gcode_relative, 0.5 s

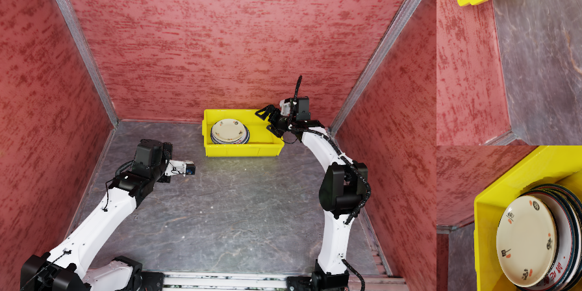R 579 -149 210, 63 57 -52, -5 -64 -76, 90. L 356 216 232, 81 -12 -57, -57 8 -82, 91. Camera -114 56 883, 63 -2 -78, 2 -100 4

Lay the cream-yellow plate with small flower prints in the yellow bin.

M2
